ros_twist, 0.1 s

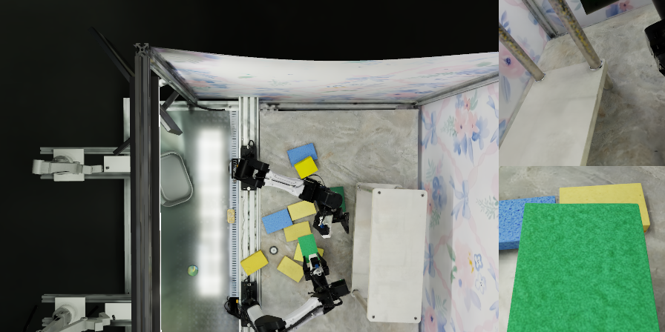R 260 -61 135, -21 76 -62, 96 27 0, 55. L 344 58 235, 38 -88 -29, -86 -21 -47, 92. Camera 5 357 2005, 0 -2 -100, 100 0 0

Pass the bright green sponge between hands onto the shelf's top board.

right_twist: {linear: {x: 0.153, y: 0.036, z: -0.003}, angular: {x: 0.00, y: -0.03, z: -0.72}}
right_gripper: {position: 0.015}
left_twist: {linear: {x: -0.039, y: 0.083, z: -0.190}, angular: {x: -0.29, y: 0.91, z: -0.27}}
left_gripper: {position: 0.092}
